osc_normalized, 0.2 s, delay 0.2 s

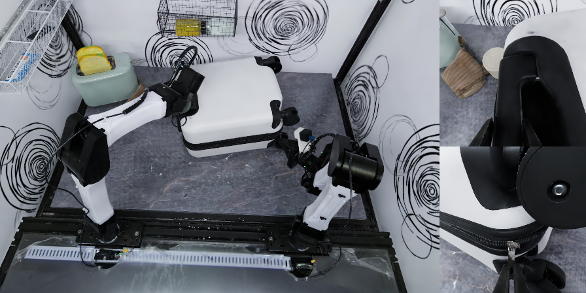R 323 -266 103, 73 67 -13, 67 -74 -7, 6. L 439 107 198, 74 17 -66, 14 -99 -9, 30. Camera -176 -43 894, 51 0 -86, 3 -100 2

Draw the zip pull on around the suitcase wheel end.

[-0.001, -0.003, 0.000, 0.000, 0.000, 0.000, 0.95, 0.001, 0.004, 0.001, 0.008, 0.002, 0.004, 0.45]
